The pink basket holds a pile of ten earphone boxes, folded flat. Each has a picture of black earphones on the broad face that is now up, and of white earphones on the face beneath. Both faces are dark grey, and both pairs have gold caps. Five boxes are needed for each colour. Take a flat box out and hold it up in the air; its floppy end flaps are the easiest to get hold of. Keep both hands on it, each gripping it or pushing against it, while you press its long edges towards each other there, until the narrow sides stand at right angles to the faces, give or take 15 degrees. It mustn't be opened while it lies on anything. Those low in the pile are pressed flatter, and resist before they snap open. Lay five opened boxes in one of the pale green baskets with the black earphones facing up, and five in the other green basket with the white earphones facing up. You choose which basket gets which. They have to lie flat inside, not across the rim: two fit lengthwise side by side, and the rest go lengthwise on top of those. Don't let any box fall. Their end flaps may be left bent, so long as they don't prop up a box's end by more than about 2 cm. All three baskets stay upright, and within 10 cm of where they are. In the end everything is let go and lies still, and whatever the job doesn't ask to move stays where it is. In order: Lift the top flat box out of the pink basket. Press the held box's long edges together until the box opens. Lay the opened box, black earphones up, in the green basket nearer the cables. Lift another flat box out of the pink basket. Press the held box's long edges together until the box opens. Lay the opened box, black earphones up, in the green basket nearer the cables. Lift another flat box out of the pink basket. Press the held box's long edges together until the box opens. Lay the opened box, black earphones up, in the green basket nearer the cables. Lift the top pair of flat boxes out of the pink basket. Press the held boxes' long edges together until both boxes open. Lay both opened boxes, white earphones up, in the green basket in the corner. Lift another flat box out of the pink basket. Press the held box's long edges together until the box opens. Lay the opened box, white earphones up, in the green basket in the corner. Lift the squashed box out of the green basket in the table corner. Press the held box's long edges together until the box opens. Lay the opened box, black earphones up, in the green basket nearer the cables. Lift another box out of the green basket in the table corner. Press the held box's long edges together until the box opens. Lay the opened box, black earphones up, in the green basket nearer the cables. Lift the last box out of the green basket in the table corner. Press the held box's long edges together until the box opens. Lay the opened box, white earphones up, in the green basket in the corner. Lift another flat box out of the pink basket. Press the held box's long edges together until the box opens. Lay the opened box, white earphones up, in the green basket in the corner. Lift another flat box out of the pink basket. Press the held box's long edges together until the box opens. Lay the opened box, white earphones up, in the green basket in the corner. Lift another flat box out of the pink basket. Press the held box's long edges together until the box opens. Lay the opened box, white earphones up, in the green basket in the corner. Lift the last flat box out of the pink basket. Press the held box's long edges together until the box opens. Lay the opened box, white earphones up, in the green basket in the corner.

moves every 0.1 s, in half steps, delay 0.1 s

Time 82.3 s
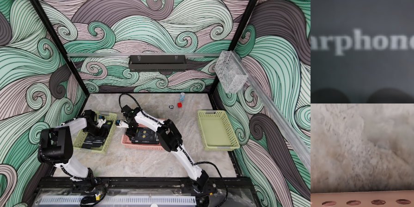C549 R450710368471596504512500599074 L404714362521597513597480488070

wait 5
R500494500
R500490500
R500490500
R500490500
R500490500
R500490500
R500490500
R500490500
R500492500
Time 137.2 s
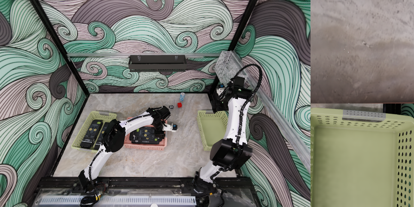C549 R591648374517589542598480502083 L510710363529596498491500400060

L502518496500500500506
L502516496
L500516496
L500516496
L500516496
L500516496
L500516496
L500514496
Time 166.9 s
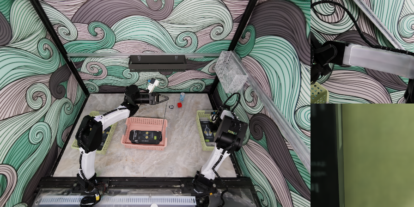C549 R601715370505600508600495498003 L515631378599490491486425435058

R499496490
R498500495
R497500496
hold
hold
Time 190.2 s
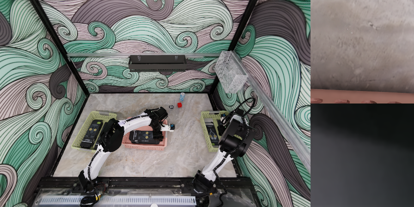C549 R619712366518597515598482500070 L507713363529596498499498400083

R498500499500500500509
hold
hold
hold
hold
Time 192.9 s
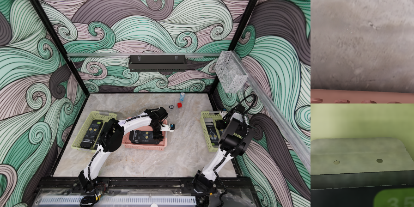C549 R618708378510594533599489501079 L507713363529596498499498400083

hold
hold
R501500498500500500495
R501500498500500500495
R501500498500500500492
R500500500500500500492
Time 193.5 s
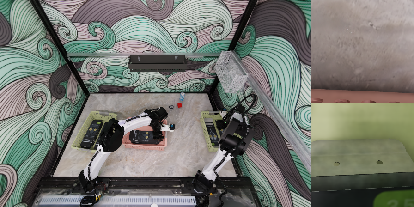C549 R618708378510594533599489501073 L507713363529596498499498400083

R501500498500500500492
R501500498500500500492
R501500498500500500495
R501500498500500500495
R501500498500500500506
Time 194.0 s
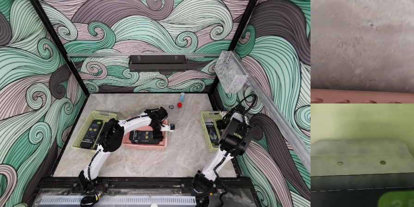C549 R618708378510594533599489501070 L507713363529596498499498400083

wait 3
R498504495
R498508492
R498516487
R495522484
R496524482
R498522483
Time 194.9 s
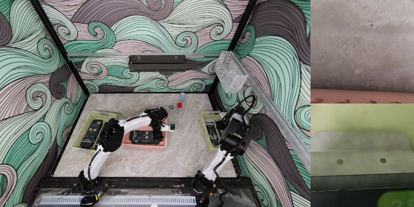C549 R618710377510594533599489501070 L507713363529596498499498400083

R499518486
R500520484
R498516483
R498514483
R497512485
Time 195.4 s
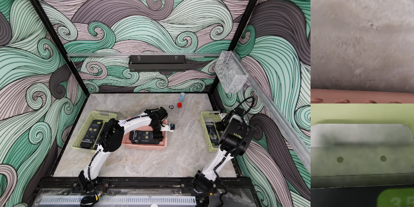C549 R618712377511593534599488501070 L507713363529596498499498400083

R495510484
R495510484
R495510484
R496508486
R497504489
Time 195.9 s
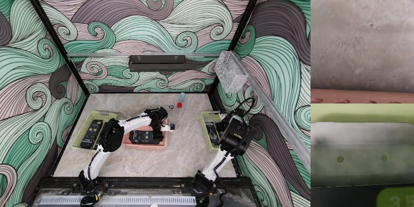C549 R618713376511593534599488501070 L507713363529596498499498400083

R497500494
R496500495
R496500495
R496500495
R496500495
R496500495
R496500495
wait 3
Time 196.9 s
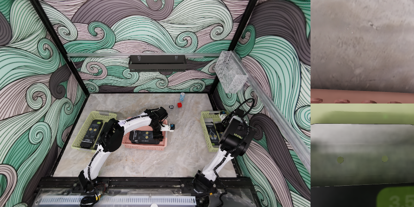C549 R618714375510594534599489501070 L507713363529596498499498400083

hold
R500500500498500499514
R500500500498500499509
hold
hold
R504500500
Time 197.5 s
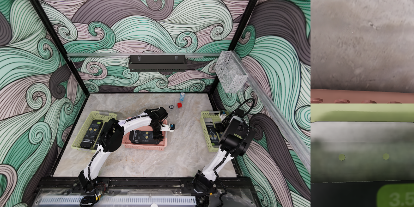C549 R618714375510594533599489501079 L507713363529596498499498400083

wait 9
R496476498
R495452493
R477420487
R461392488
R446376491509506500500
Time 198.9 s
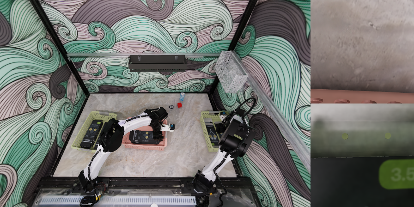C549 R616710371510595528599490501079 L507713363529596498499498400083

R436376496510514503500
R441398504509536512500
R449418506508556518500
R458434509508574523500
R461440508510582524500
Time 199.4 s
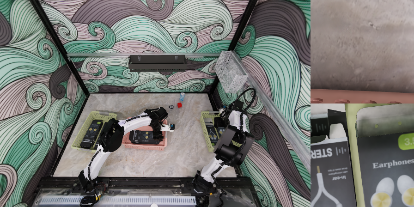C549 R606692370511595528599493485079 L507713363529596498499498400083

R465446510512588523500
R466448511514592519500
R467456514517594519500
R469460515518594517500
R471464516518596517500
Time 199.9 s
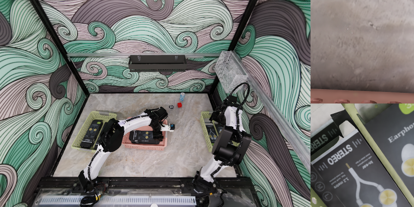C549 R599687370512597522579505439079 L507713363529596498499498400083

R472466517519596515500
R472474517523596513500
R473486515523596513500
R473502512524596511500
R474518511524596511500
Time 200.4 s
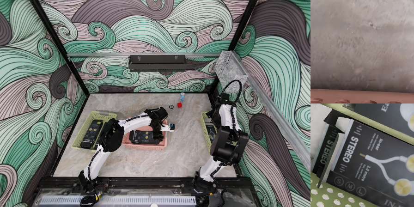C549 R592686371515597519535513407079 L507713363529596498499498400083

R484512512521570507500
R496498516520546502500
R507484520518526496500
R506484517515514497500
R503484515514508496500
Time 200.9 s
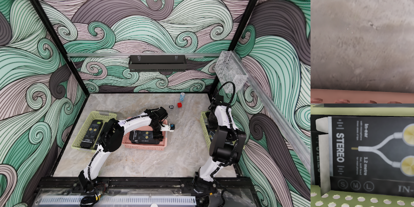C549 R589690370518597517501517401079 L507713363529596498499498400083

R501484514512504495500
R500486512509502496500
R500490509506500497500
R502498505
R502502501
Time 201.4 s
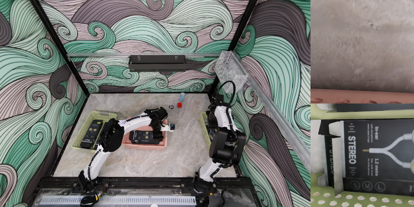C549 R590688372520596522499522403079 L507713363529596498499498400083

hold
hold
hold
hold
R512516520507492520460
R525530541514486540460
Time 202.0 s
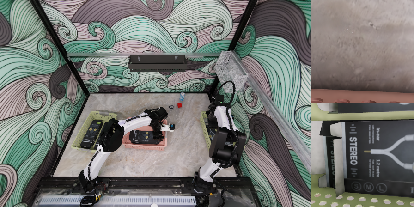C549 R590688373520595522499523403070 L507713363529596498499498400083

R529550555518484546469
R526564565519482545489
R502570563517482532495
R488566562513484521500
R492556552512490511500
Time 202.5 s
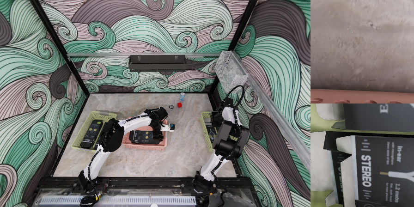C549 R596698378499596529497529404029 L507713363529596498499498400083

R493554542507492508500
R490552531505494507500
R489552524503494506500
R489542517501496507500
R491532513501496507500
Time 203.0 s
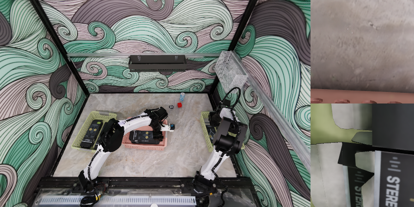C549 R596705384497594533498533405029 L507713363529596498499498400083

R492524510499496506500
R492520507499496506500
R490522506498496508500
R490522506498496508500
R493518505499496506500
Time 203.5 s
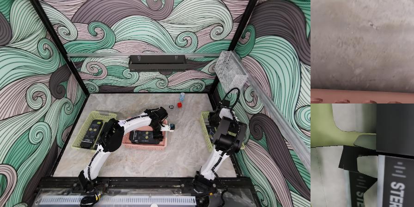C549 R595707385496594533499533406029 L507713363529596498499498400083

R495508504
R499498506
R500496504
R501496503
hold
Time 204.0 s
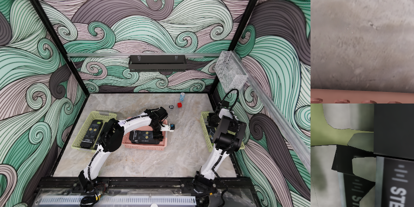C549 R594709385493594532499532405029 L507713363529596498499498400083

hold
R502496501
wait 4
R502498501500502500494
R502498501500502500494
R500498500500502500488
R500500500498500499488
R499500497498500499489
R498500499500500500491
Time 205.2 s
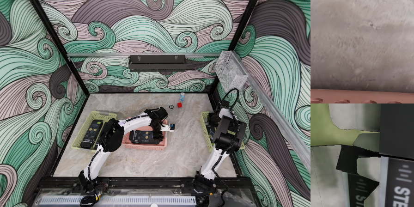C549 R595708386493594533499533406013 L507713363529596498499498400083

R499502497499500502493
R499502497499502502495
R499502497
R500502496
R499502497
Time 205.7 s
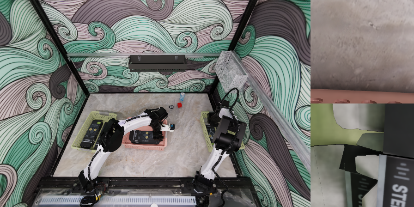C549 R595708386493594533500533406001 L507713363529596498499498400083

R499502497
R499502497497500501504
R500502496
R499502497
hold
R502480496500500500500 L499478502500500500510
R504458493503500499500 L497456501500500500510
R505420487515502497500 L496426503501500498506
R506386481528504495500 L496400507
R504346472546504491500 L492374507
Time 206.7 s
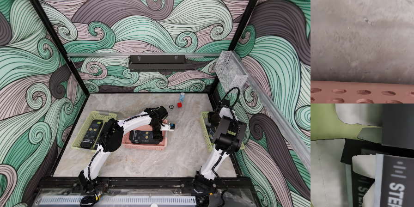C549 R595704385494594534499534406001 L506710363528596497500497400093

R503332465558504491500 L487354507503498495500
R501336457563504494500 L477342505502488488500
R500342459565500495500 L466342504501480482500
R494344460565498497500 L453348502498464471500
R488342464567494498500 L456348505500454459500
